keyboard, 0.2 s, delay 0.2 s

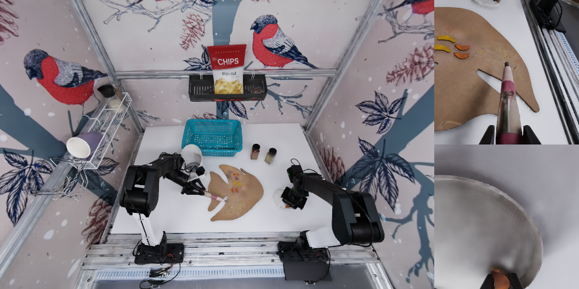R 354 873 323, 0 100 -4, 79 -2 -61, 12. L -73 789 360, 81 52 -28, -11 -33 -94, 24. Camera 891, 0 77 63, 100 0 0

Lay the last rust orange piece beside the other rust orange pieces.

R> a31 r11 s3 q4 x12 L> x24
